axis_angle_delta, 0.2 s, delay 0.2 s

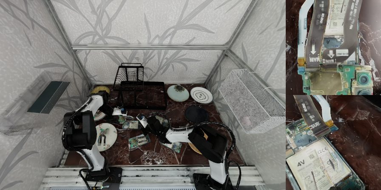R 310 122 36, 49 69 -54, 81 -58 0, 0. L 320 274 84, -1 -45 -89, -100 1 0, 60. Camera -42 80 795, 64 4 -77, 6 -100 0

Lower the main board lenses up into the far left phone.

right position: 0.0 -0.2 -2.3; rotation: 0.88 -0.47 0.00 1.5
left position: -0.2 -2.4 -2.9; rotation: 0.53 0.43 0.73 0.7; gripper: 5.3
